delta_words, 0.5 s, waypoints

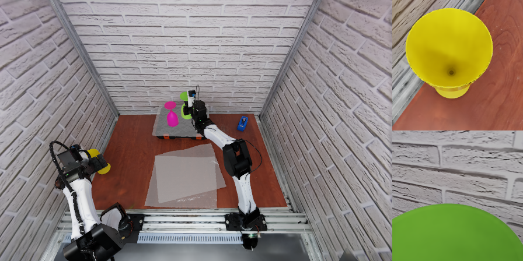R -52 596 717, -43 2 90, 90 5 43, 13. L -510 697 342, -37 73 57, 82 -2 57, 94. Camera 891, 1 78 63, 100 -1 0

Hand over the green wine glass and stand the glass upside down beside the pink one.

R left 7 down 27 away 9 tipnear 1 ccw 2 tipright 3 close 13 L left 11 up 13 away 6 tipaway 3 ccw 2 tipleft 3 close 1
